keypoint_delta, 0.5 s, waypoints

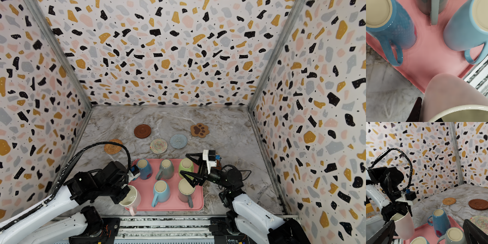R 28 637 318, -93 -20 31, 25 26 93, 91. L -229 764 258, 27 92 27, 69 1 -73, 10. Camera 886, 2 76 65, 100 -2 0

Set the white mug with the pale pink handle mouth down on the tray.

R500500500499499496501501504 L498445510543472516554482496
